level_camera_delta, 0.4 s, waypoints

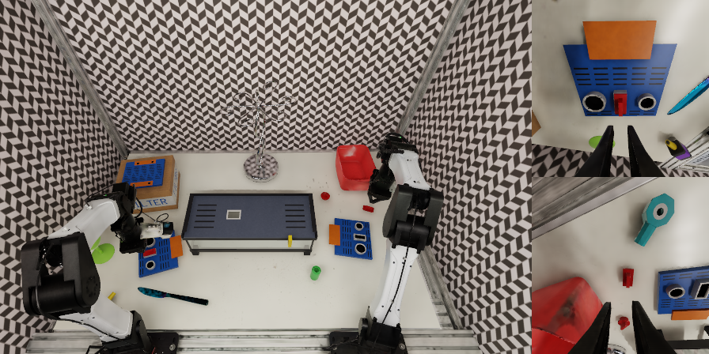R 375 812 570, -1 100 8, -33 7 -94, 28. L -396 821 384, -3 100 0, 29 0 -96, 16. Camera 889, 0 78 63, 100 1 0

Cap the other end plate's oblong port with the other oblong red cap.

R496509489493500499500 L500500500500500500499
